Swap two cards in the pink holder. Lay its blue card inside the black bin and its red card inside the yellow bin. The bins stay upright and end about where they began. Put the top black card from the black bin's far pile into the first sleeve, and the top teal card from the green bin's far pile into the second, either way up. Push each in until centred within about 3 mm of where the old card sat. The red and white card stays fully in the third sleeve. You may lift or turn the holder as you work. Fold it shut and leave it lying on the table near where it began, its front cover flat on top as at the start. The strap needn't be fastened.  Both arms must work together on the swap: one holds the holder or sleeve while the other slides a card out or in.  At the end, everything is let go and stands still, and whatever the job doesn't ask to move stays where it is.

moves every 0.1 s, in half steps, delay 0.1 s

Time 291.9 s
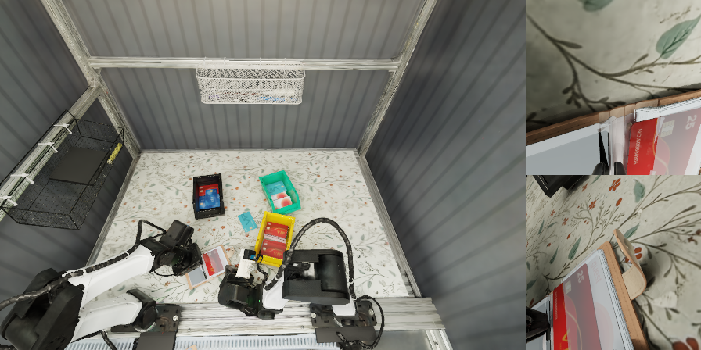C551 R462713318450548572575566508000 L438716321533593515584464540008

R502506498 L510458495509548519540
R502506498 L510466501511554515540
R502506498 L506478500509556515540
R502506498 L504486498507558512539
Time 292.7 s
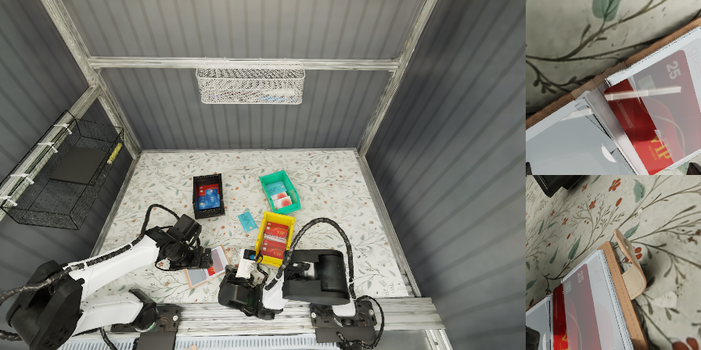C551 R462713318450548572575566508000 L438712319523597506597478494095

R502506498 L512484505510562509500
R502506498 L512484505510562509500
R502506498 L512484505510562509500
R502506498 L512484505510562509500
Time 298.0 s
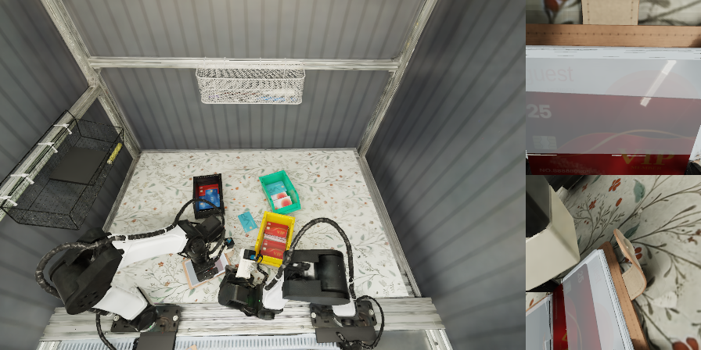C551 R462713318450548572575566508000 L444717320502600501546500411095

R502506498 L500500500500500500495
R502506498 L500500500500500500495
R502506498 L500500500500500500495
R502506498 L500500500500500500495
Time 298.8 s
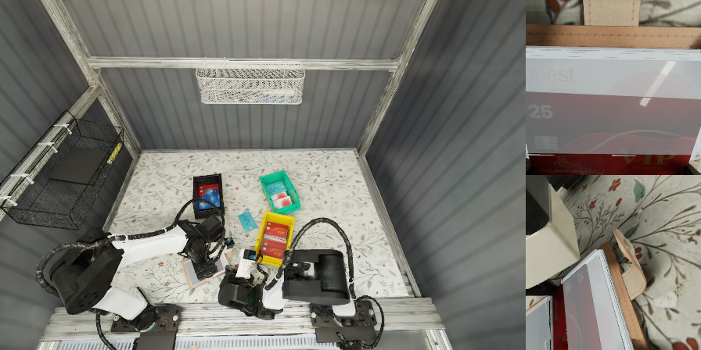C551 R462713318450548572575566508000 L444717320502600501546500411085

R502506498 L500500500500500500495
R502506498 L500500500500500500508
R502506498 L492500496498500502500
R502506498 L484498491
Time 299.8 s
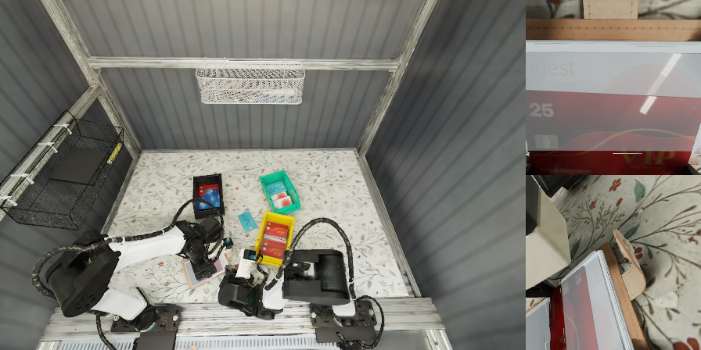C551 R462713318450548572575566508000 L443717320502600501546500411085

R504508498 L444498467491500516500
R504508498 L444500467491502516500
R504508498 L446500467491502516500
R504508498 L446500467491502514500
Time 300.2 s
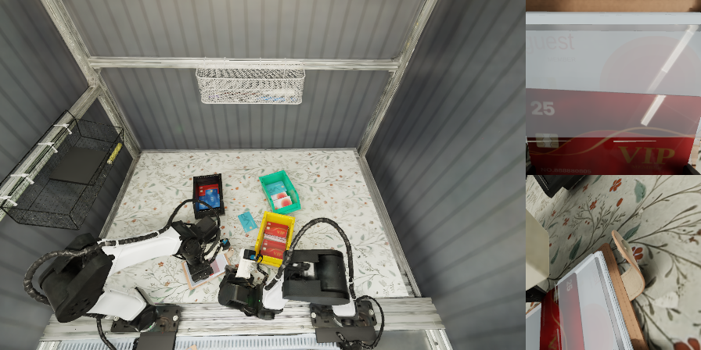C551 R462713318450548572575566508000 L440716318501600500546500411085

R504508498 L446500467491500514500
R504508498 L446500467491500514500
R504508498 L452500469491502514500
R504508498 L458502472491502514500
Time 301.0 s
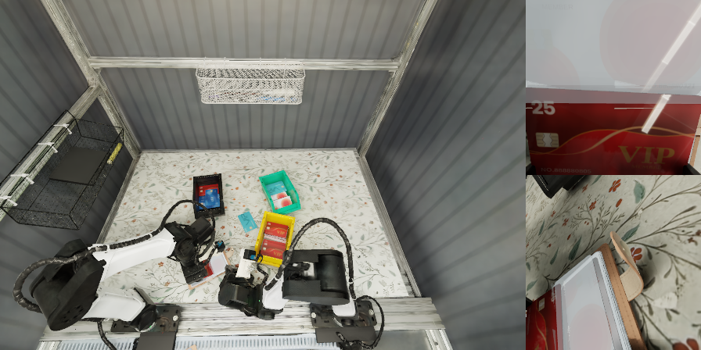C551 R462713318450548573575566508000 L435715316499600499546500411085

R502506498 L477504483496500508500
R502506498 L483504489496500506500
R502508498 L490502495
R502506498
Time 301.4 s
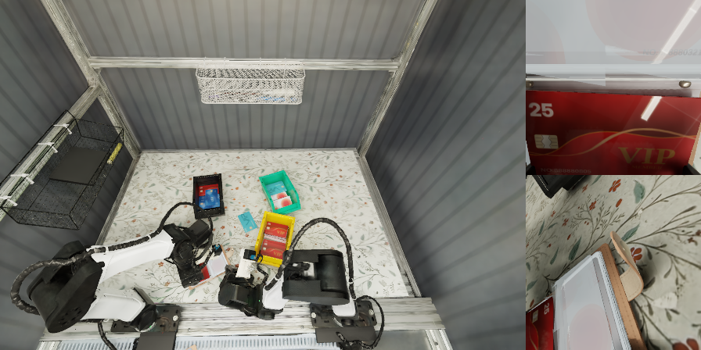C551 R462713318450548573575566508000 L432715313494600496546499411085

R502506498 L506498504
R502506498 L506498504
R502508498 L506498504
R502506498 L506500504
R502506498 L506500504
R502508498 L506500504
R502506498 L506500504
R502506498 L504500504
R502508498 L504500502
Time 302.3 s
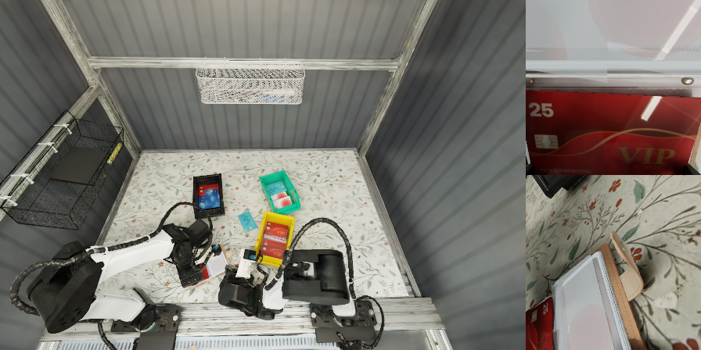C551 R462713318450548573575566508000 L432715313495600496546499411085

R502508498
R502506498
R502506498
R502506498 L498492500
R502504498 L498484500
R500502498 L498470502
L498456504
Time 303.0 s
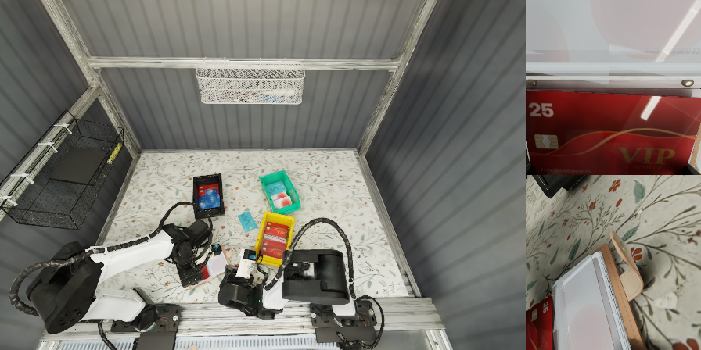C551 R462713318450548573575566508000 L432715314495600497546499411085

R500500498 L499440510
R498498500 L497434512
R500494498 L497432512
R500490494 L497432512496502504500
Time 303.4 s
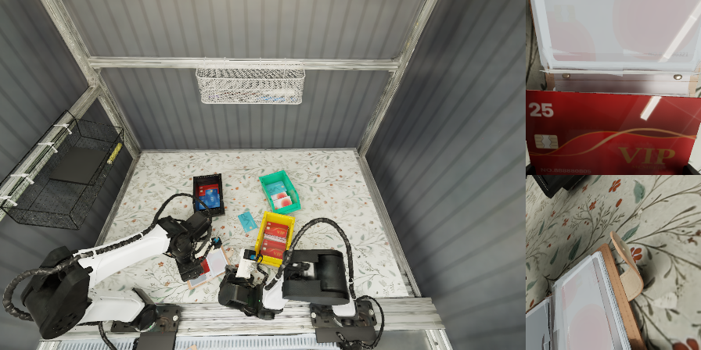C551 R462713318450548573575566508000 L434707317497600499546500411085

R505488486 L515440519494502506500
R507484478 L532448530494502506500
R508476472 L546458537492502506500
R505476476 L531476522494502506500
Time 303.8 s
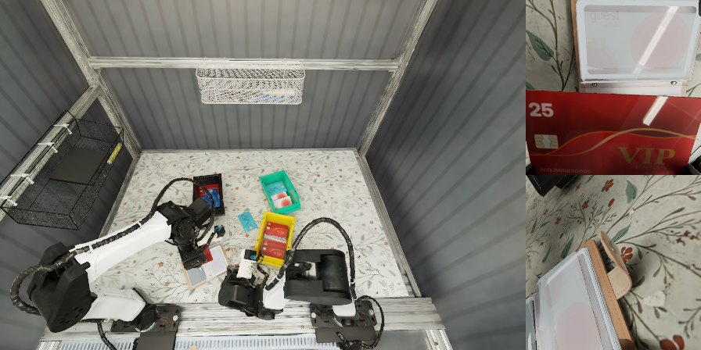C551 R464714317453550572578562508000 L438697323497600499546501411085

R503464474500498504500 L533478520494500506500
R500450472498498506500 L541478524494498506500
R504444466496496504500 L558472539494498504500
R496444472496498508500 L548478533
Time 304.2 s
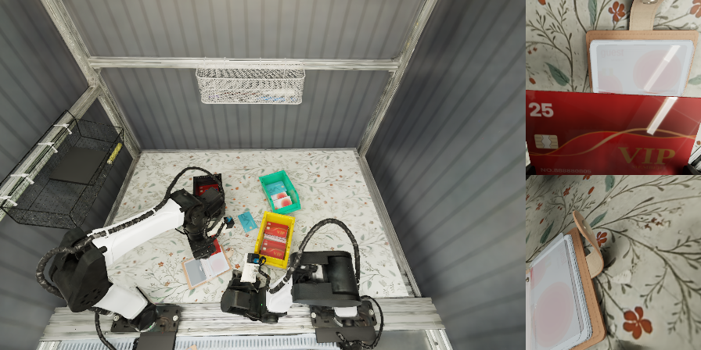C551 R469715313457556571584554509000 L445693329496600498545500411085

R493438474496498508500 L549480525
R494432472494496504500 L551482521494498506500
R494424468492494502500 L567480528494498506500
R481424473492496508500 L553486521496498504500
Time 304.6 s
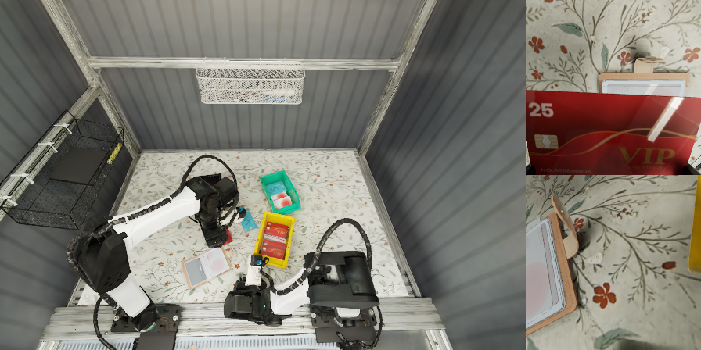C551 R475715310463563568590543509000 L455689336496600499545501411085

R486420469490494501500 L553490513498512504500
R496420462488492493500 L558490505498528504500
R492422465490492499500 L550494505498528502500
R498420462488492495500 L558498503500536502500
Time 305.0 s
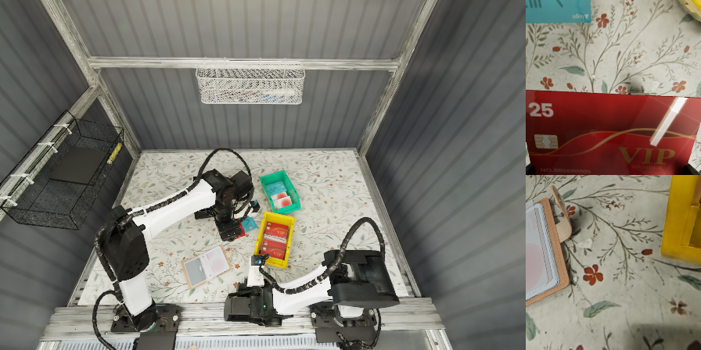C551 R479710306469571563594532511000 L466687340497600500539501408085

R508424460487492489500 L562500500500540502500
R498428466490494495500 L554500501502536502500
R485436475494496508500 L564504498502540500500
R477448487497500516500 L566504498502542502500
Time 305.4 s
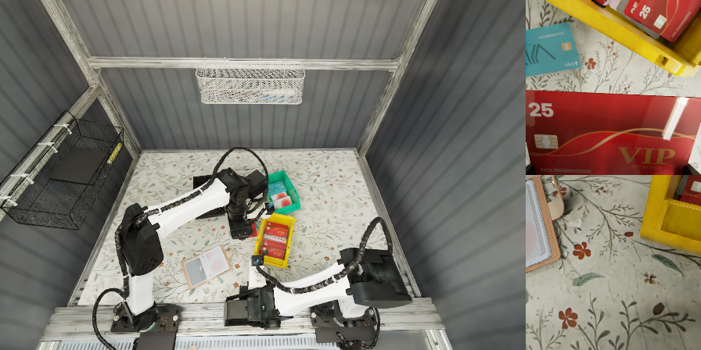C551 R484705301477579557597518513000 L476686341499600502522502403085

R467452490499500522500 L558504503504536502500
R454448491498502528500 L560506499504538502500
R448448491500502532500 L552506497502538502500
R446446491500502532500 L558504501504538502500
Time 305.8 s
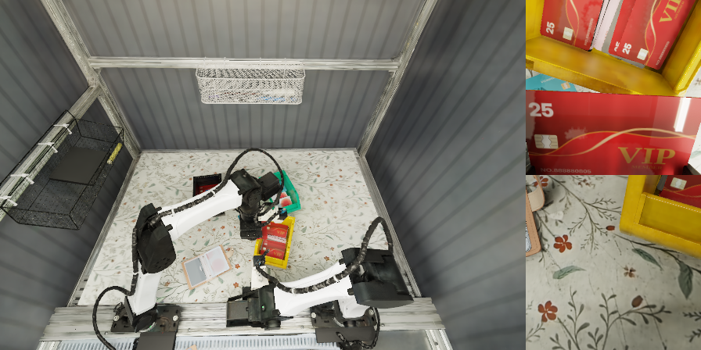C551 R487705300481580556598513513000 L487686341502600505505505400085

R452452493500500530500 L540506500502528502500
R466466498501502522500 L530510496500524504500
R482482503501502512500 L522510497500522506500
R492494504 L526508499500520504500
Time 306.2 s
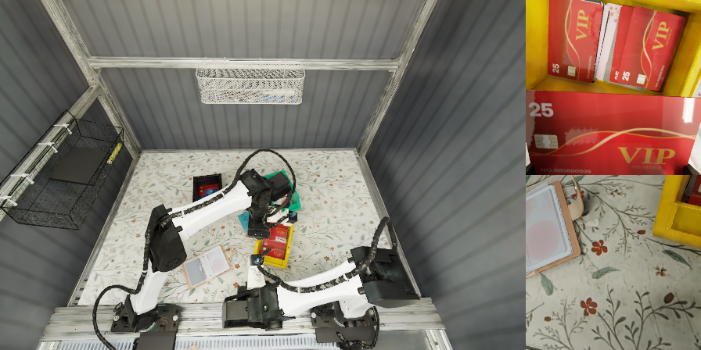C551 R481700299472579555596525513000 L494685342504600507491507401085

R496498504 L526510495500520504500
R500498504 L520510495500518504500
L518510495500516504500
L518510497500514504500
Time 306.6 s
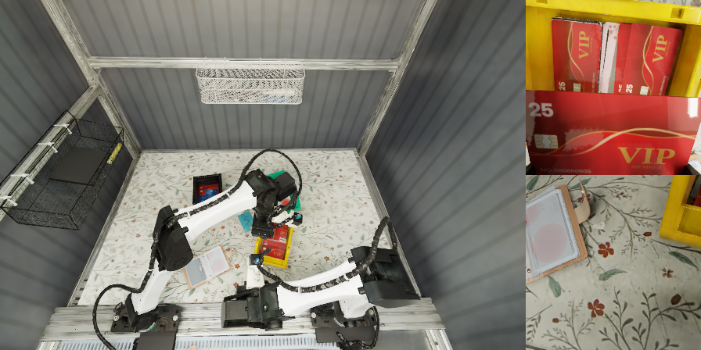C551 R481699299471578556596526513000 L498685342505600508483509402085

L518510497500514504500
L516512497500512504500
L508512494498510506500
L504512496498506506500
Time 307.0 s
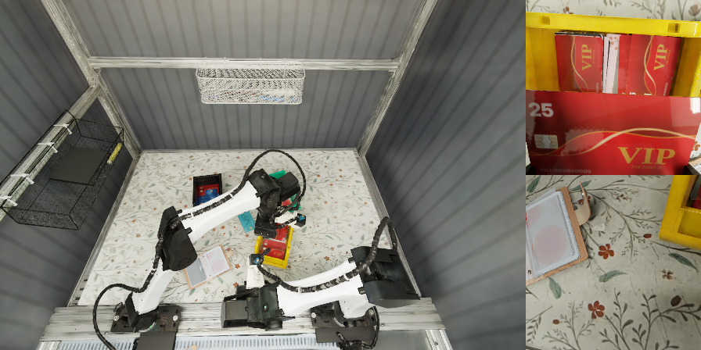C551 R481699300471577556596526513000 L501685342506599508479510403085

L502512496498504506500
L500512496498504504500
L500512496498504504500
L500512496
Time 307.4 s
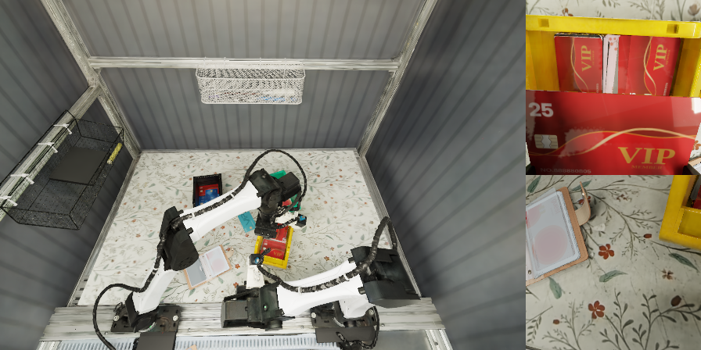C551 R481699300471577556596526513000 L501685342506599508478509403085

L500512496
L500510496
L500504498
hold
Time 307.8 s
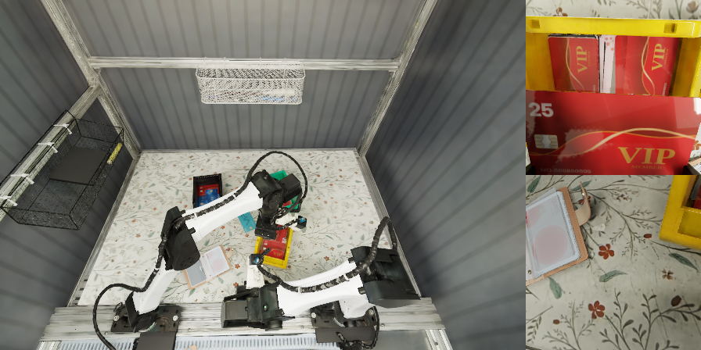C551 R481699300471577556596526513000 L501686342504600508476508403085

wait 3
L502528500500500500490
L504558500
L504558500
L508556502
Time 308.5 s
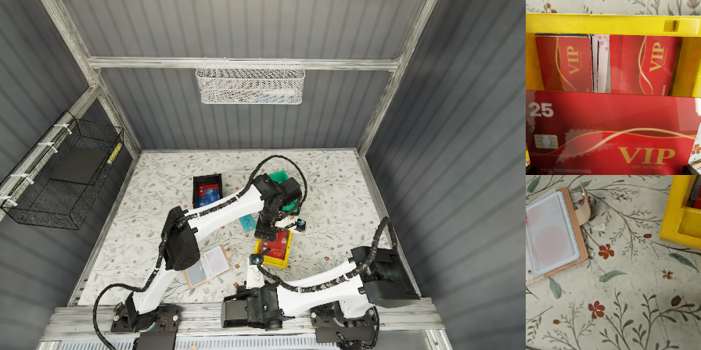C551 R481699300471577556596526513000 L500692341501600506476506403084

L518544507507500490490
L514548503504500492490
L514538503504500492490
L516526507507500490490
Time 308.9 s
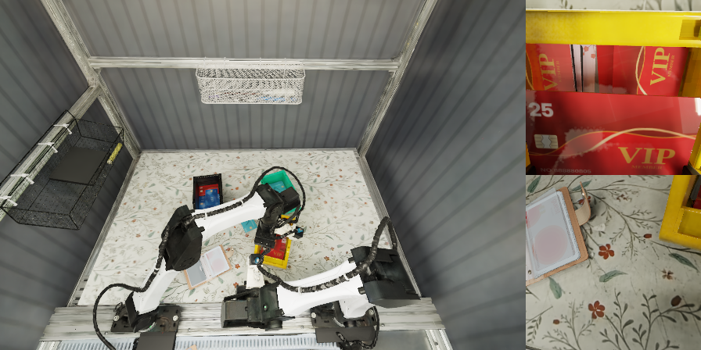C551 R481699300471577556596526513000 L500702340500600505475505403084

L512522507504498492490
L508520504504498494490
L506516502504498494490
L504518500
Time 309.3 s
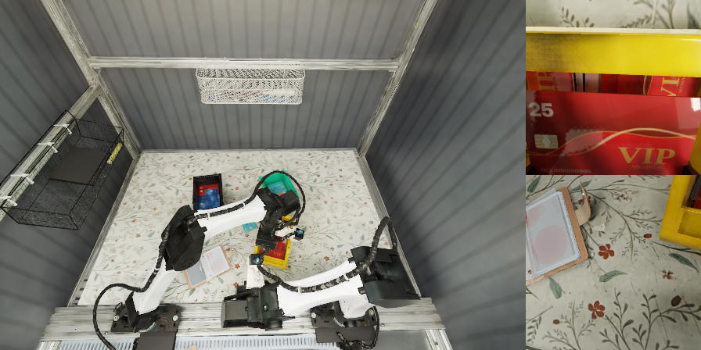C551 R481699300471577556596526513000 L501706341502600506475507403084

L502518500
L504514502
L504510500
L502508500
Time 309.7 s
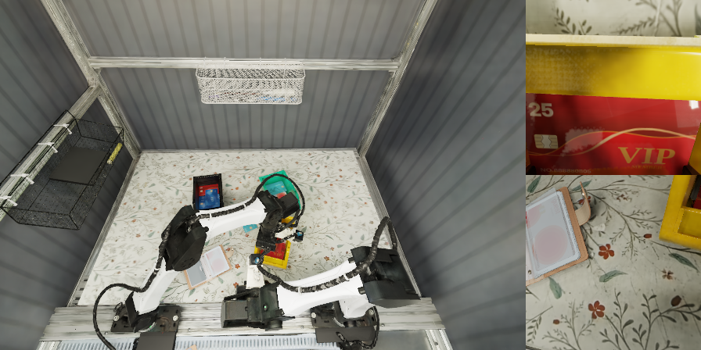C551 R481699300471577556596526513000 L501708341503600507475507403084

L502506500
L500504498500498498514
L498504498500498498512
L498504498500498498509
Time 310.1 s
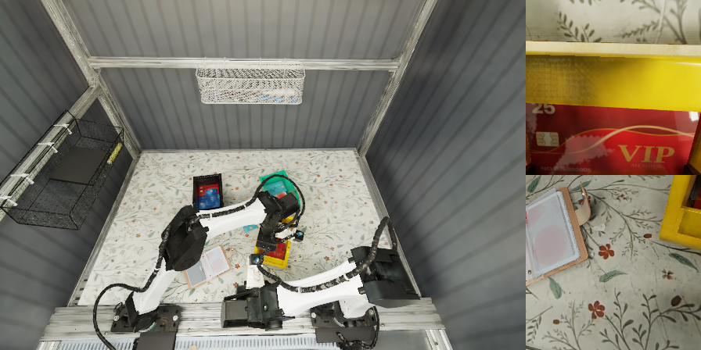C551 R481699300471577556596526513000 L502709341503600508475508404090

L498504498
hold
L502494500
L502492500
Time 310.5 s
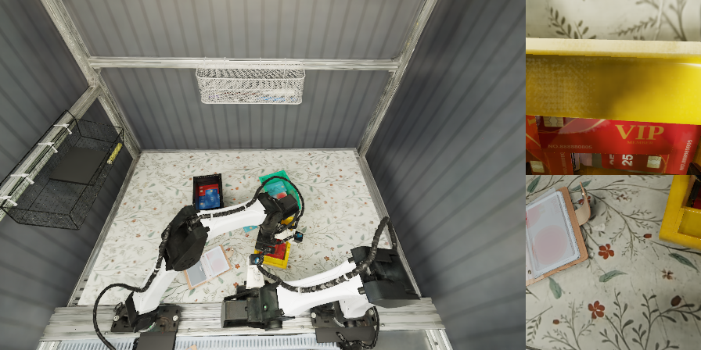C551 R481699300471577556596526513000 L501710341503600507475508403095

L502492500
L500490500
L502490500
L502490500
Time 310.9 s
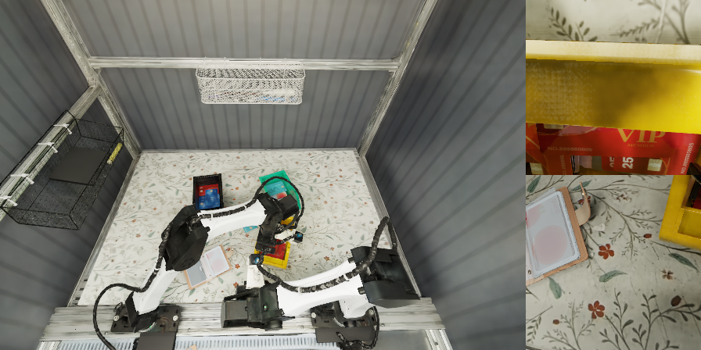C551 R481699300471577556596526513000 L501711341503600507476508403095

L502490500
L500492500
L500496500
hold
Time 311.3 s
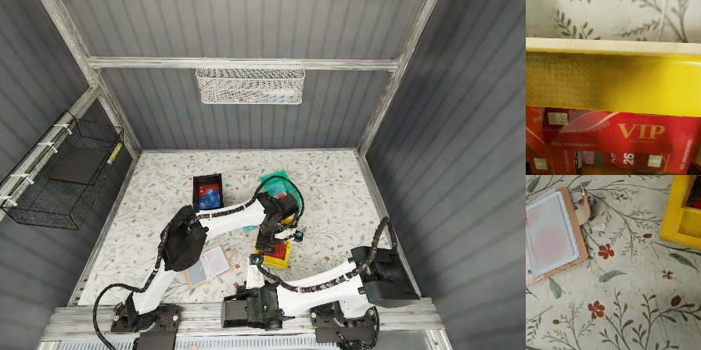C551 R481699300471577556596526513000 L501710341504600508476509403095

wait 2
L500478498
L500456498
L500422498
L502396502
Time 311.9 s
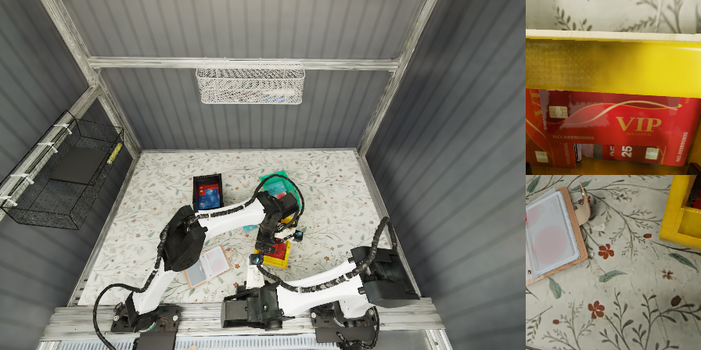C551 R481699300471577556596526513000 L501707341504600508476508403095

L492384502498498500500
L480386501496496504500
L451424509492480508500
L431464518487466511500
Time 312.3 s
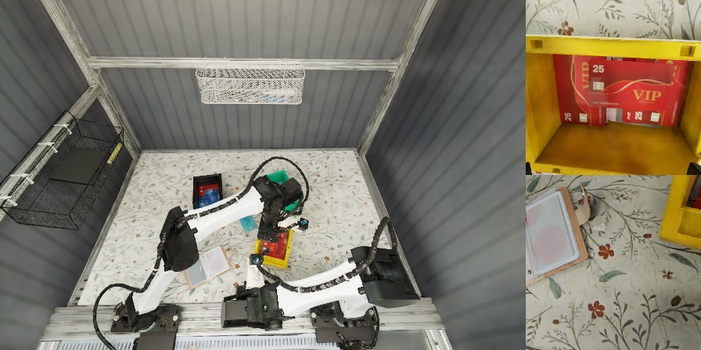C551 R481699300471577556596526513000 L504688343508599511477512403095

L408504531483452517500
L408510541485446515500
L412508541487446511500
L416506537487446509500
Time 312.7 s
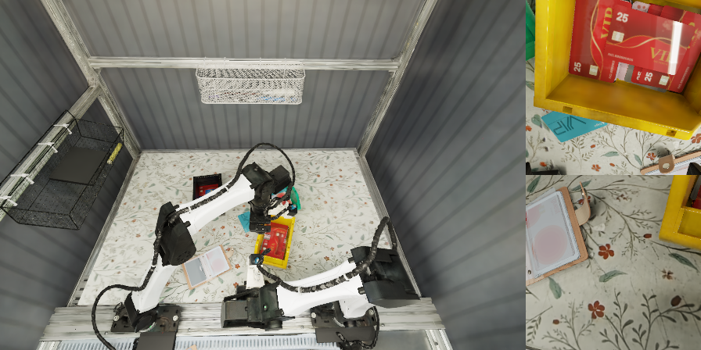C551 R481699300471577556596526513000 L492686349501600506498506400095

L418500537490446507500
L420498538490446505500
L426506534490446507500
L432514530488446507500
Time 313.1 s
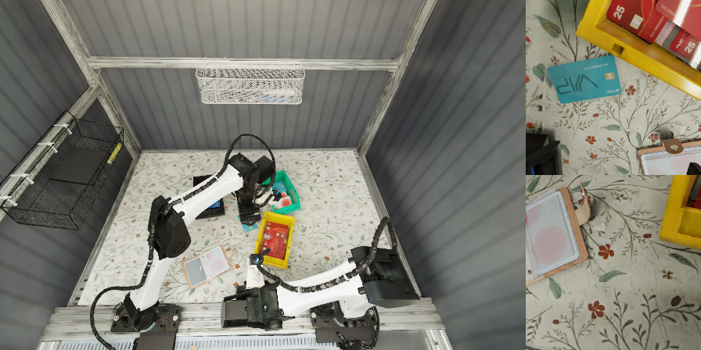C551 R481699300471577556596526513000 L480687357497600502526503403095

L449536521490458505500
L463558516490472505500
L481572509492486504500
L499564510498494500500
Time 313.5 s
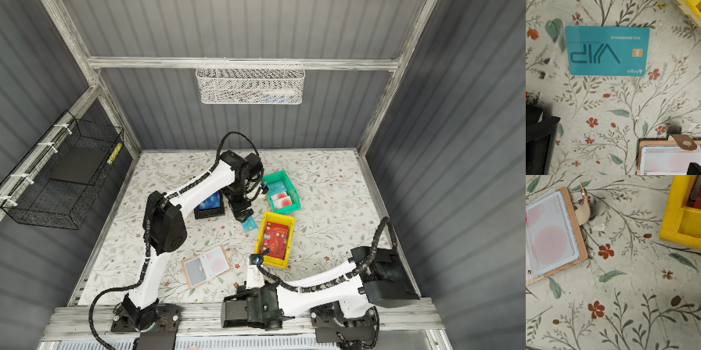C551 R481699300471577556596526513000 L471691360494600497544500410095

L507556512
L507540512
L507534512
L505534510
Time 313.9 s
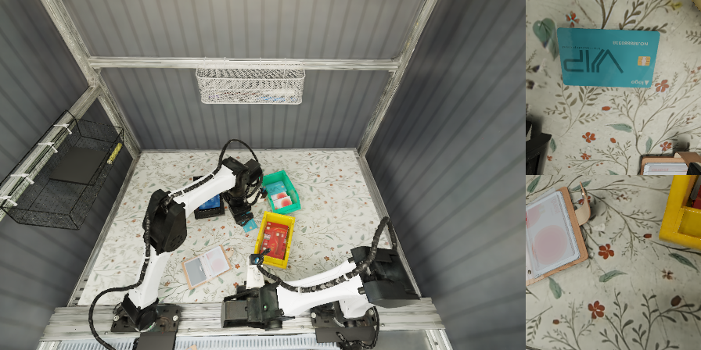C551 R481699300471577556596526513000 L471698360494600497546500411095

L504536506
L502536504
L502536504
L502538502
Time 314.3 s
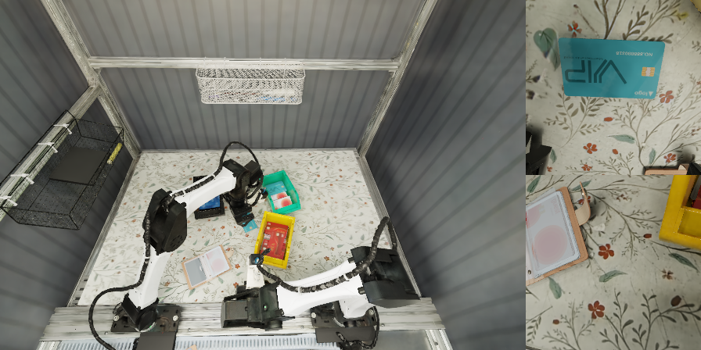C551 R481699300471577556596526513000 L472701361495600498546500411095

L502538502
L500534502
L500530502
L498528500
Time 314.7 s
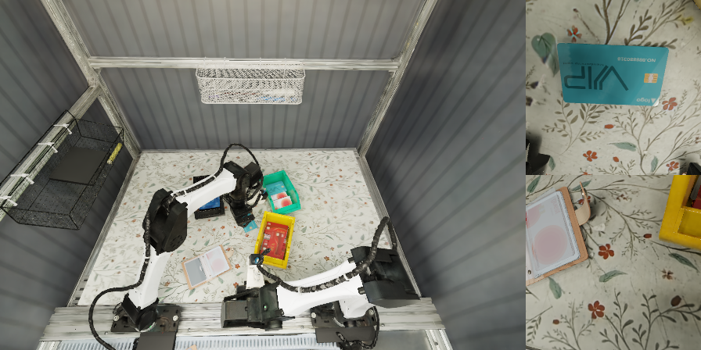C551 R481699300471577556596526513000 L472702361496600499546501411095

L498528500494498504500
L496528498494498504500
L496526498494498504500
L496526498494498504500
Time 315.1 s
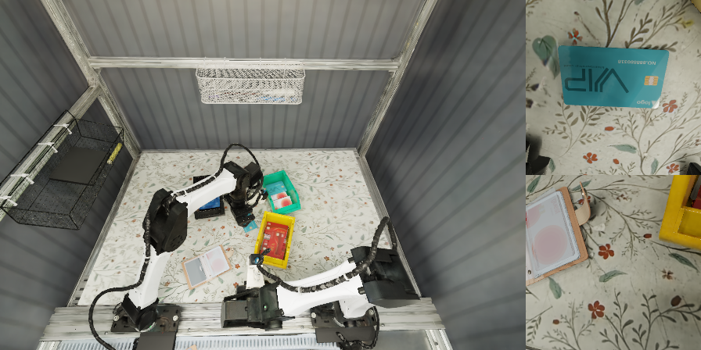C551 R481699300471577556596526513000 L472703362496600499546501411095

L496522498496500504500
L498514500
hold
hold
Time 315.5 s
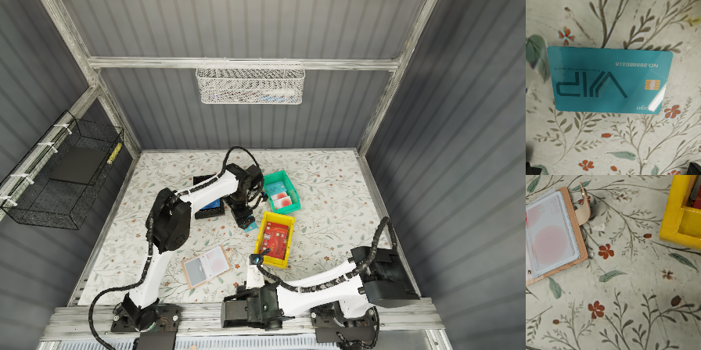C551 R481699300471577556596526513000 L472706361494600496546499411095

hold
L498514506
L498528508
L498530508
L498534508
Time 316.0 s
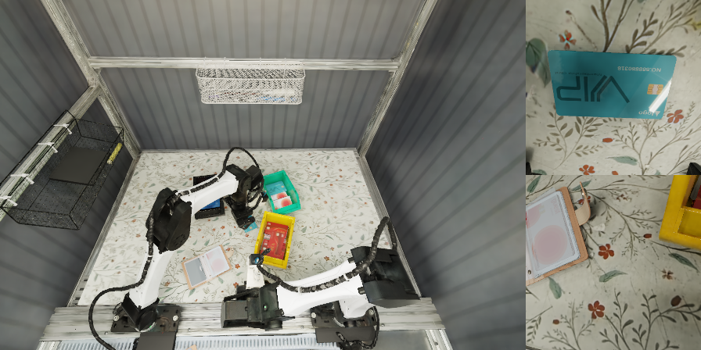C551 R481699300471577556596526513000 L472708361495600496546499411095

L502528508
L502524506
L502518506
L502518504
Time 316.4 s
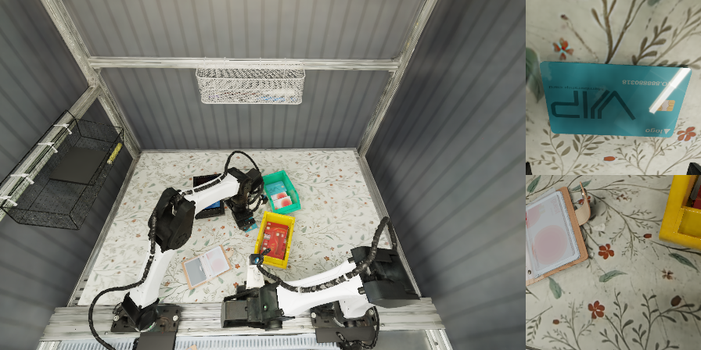C551 R481699300471577556596526513000 L472712362494600496547499412095

L502518504
L500520502
L500520502
L500514500
